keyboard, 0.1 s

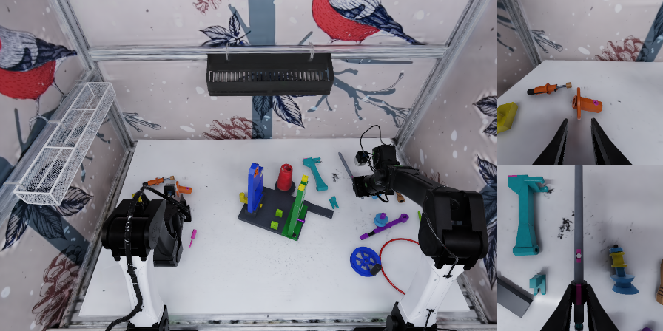R 380 813 585, -8 88 46, 99 1 15, 20. L -252 824 554, -13 26 96, 99 3 12, 31. Camera 876, 0 76 65, 100 0 0

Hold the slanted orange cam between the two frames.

R> x5 L> a1 f1 w3 x1
